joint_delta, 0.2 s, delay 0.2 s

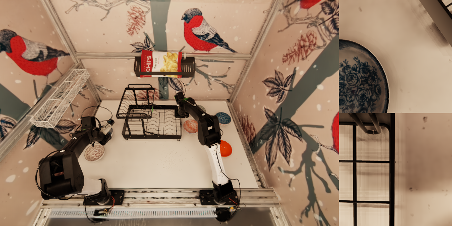R joints 20 139 123 -53 6 19, 526 -124 52, 36 2 -93, 0 -100 -2, 3. L joints 16 79 47 -28 13 46, 325 358 89, 51 -6 -86, -49 -84 -23, 39. Camera -139 -32 861, 65 -1 -76, 0 -100 1

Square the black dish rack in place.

R504500505490509504497 L486563495573490486501
